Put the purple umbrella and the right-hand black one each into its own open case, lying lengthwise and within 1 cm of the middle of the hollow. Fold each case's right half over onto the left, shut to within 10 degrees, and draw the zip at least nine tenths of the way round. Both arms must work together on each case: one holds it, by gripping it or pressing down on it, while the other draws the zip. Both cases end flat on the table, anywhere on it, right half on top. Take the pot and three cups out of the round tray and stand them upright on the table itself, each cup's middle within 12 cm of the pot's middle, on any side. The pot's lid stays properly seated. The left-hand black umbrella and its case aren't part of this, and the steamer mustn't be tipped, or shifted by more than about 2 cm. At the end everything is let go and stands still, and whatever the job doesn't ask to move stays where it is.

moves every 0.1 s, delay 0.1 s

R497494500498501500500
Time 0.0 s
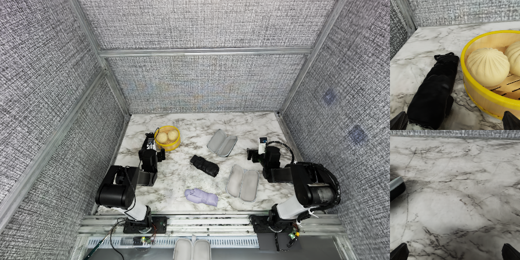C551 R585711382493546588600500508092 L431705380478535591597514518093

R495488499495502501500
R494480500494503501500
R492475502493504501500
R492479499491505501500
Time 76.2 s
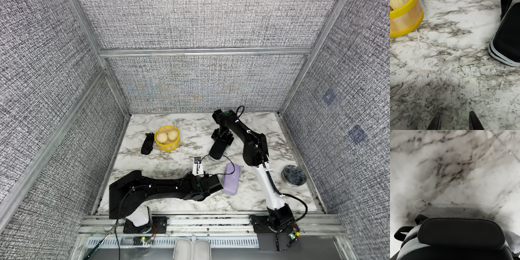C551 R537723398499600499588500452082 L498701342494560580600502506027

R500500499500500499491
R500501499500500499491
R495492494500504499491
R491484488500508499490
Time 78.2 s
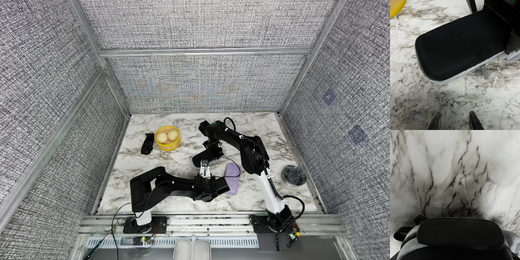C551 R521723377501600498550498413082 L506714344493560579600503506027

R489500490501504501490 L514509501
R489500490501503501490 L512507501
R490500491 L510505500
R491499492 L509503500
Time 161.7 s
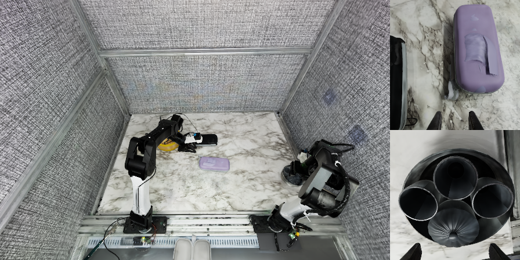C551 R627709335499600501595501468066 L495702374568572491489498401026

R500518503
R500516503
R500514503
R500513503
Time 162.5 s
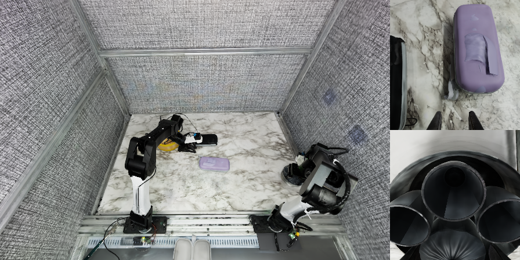C551 R627716336500600502595501467066 L495702374568572490489498401026

R499506502
R499505501
R498505500
R498505500498499501500
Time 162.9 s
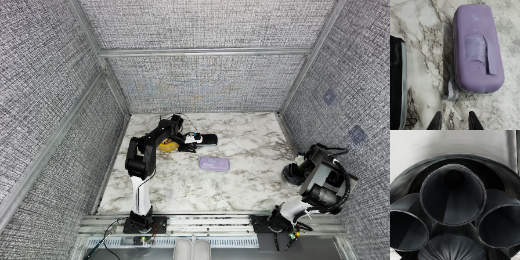C551 R628716336500600502595501467066 L495702374568572490489498401026

R498504500
R499503500
hold
hold
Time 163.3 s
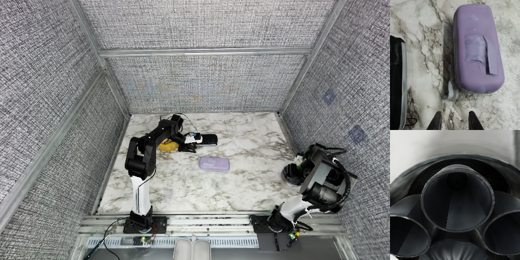C551 R627717336499600501595501468066 L495702374568572490489498401026

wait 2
R500500500499500500495
R500500500499500500495
R500500500500500500490
R500499500500500500490
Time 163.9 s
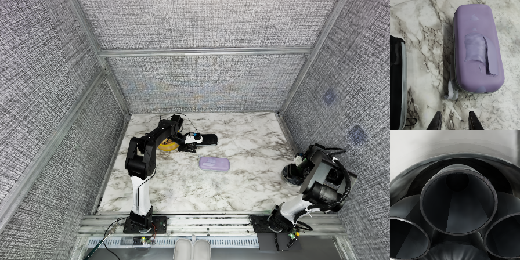C551 R627718336499600500595501468058 L495702374568572490489498401026

R500498500500500500490
R500498500500500500490
R500499500500500500495
R500499500500500500495
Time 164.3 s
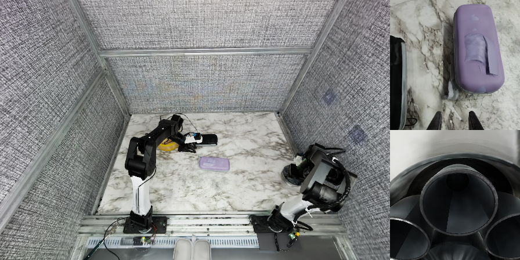C551 R627718336499600500595501468057 L495702374568572490489498401026

R501492500500500500495
R501485501500500500505
R501479501
R502474503
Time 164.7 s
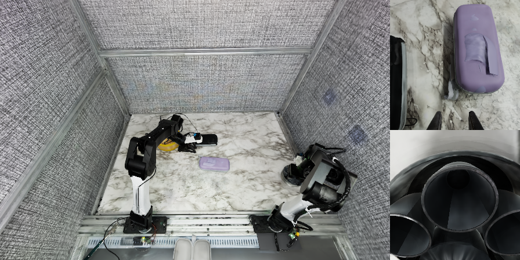C551 R627716336498600499595501468057 L495702374568572490489498401026

R502470502
R501466501
R497461509
R492459516
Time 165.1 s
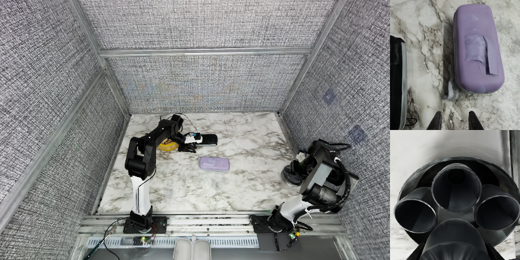C551 R628708337499600499595501468057 L495702374568572490489498401026

R485469527
R481483532
R479496533498502502500
R481500535498503502500
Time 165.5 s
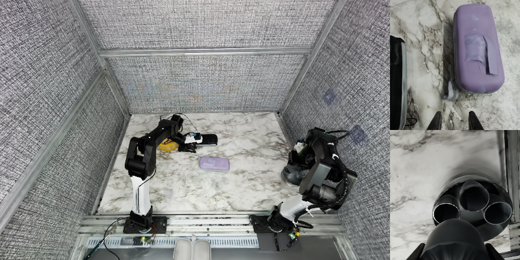C551 R622701348500600500596500471057 L495702374568572490489498401026

R482497538500504501500
R484495540502504500500
R483495541502504500500
R482496541501503500500
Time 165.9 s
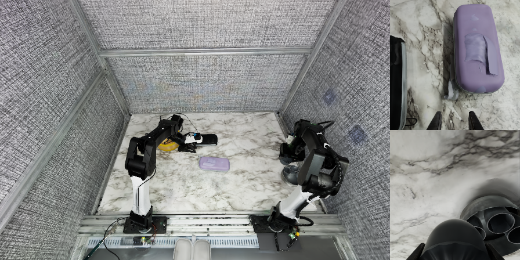C551 R616701360500600499596500471057 L495702374568572490489498401026

R482497540500503500500
R482499539
R482501538500503501500
R484502534500503501500
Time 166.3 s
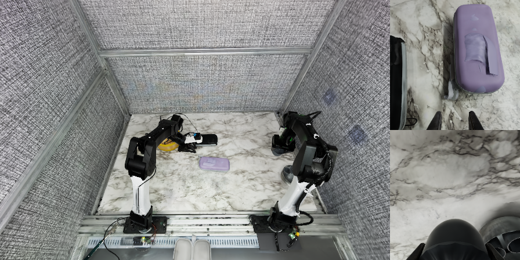C551 R610702374500600499596500471057 L495702374568572490489498401026

R488514526
R492523517
R496522510
R498523508
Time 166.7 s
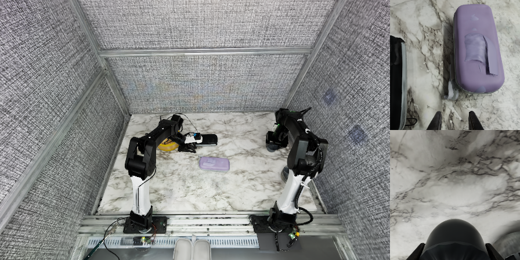C551 R607707380499600498595500469057 L495702374568572490489498401026

R499522506
R499522505
R499521505
R499516505
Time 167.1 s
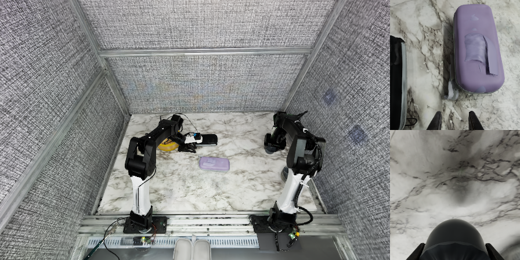C551 R606713379499600498595500468057 L495702374568572490489498401026

R499513506
R499512505
R499513504
R498515503
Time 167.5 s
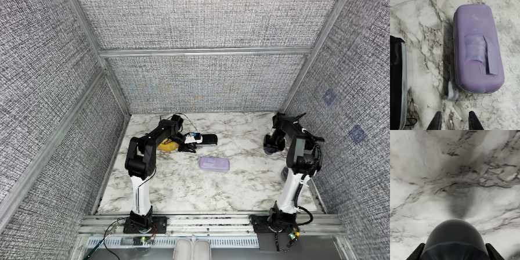C551 R607715380500600499595500468057 L495702374568572490489498401026

R498515503
R498511503
R498508503
R499505504
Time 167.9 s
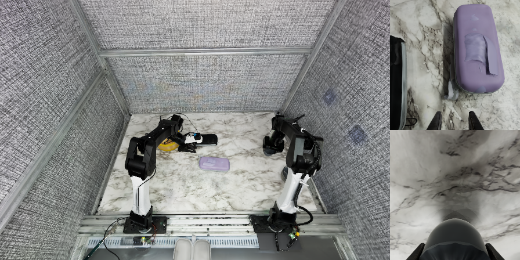C551 R607718380500600499595500468057 L495702374568572490489498401026

R499504503
R498504502
R498504502
R499504502
